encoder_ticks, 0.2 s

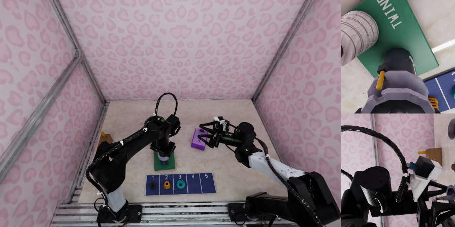R joints 15 74 33 38 -55 90, 293 -82 258, 34 94 -4, -7 -2 -100, 79. L joints -39 101 83 -72 0 -12, 251 101 128, 0 0 -100, -45 -90 0, 61. Camera -115 61 884, 64 0 -77, -1 -100 -1
2216,2887,2423,2477,1421,3077,79,1606,3194,2990,1234,2049,1910,61

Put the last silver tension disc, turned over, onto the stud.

2216,2887,2423,2477,1421,3077,80,1607,3193,2970,1262,2046,1905,56
